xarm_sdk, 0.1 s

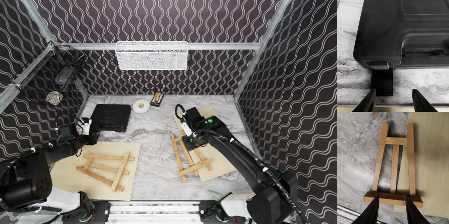R 260 -167 160, 23 11 -97, 43 -90 0, 39. L 373 380 52, 71 -4 -70, -4 -100 2, 54. Camera -56 -62 800, 63 0 -78, 0 -100 0
right.set_servo_cartesian([259.6, -167.0, 160.2, -179.8, -14.6, 25.2])
right.set_gripper_position(357)
left.set_servo_cartesian([372.7, 379.8, 51.9, 178.8, -45.6, -1.2])
left.set_gripper_position(491)

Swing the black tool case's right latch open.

right.set_servo_cartesian([259.4, -167.2, 160.3, -179.8, -14.6, 25.2])
right.set_gripper_position(362)
left.set_servo_cartesian([375.3, 326.1, 73.0, 180.0, -38.1, -0.6])
left.set_gripper_position(510)
